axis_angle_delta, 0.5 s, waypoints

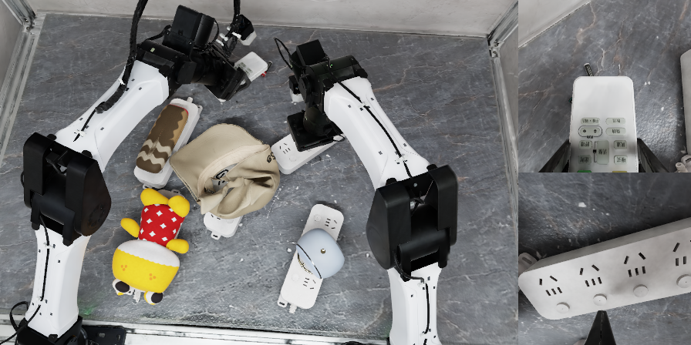R 419 -131 65, 3 1 -100, 39 -92 0, 0. L 546 34 100, 41 -48 -77, -70 -71 7, 54. Camera 60 -44 841, 34 2 -94, 6 -100 0

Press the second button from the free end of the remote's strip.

right position: -0.2 -0.1 -2.8; rotation: -0.37 0.93 0.00 2.8
left position: 0.0 0.0 0.0; gripper: 4.8
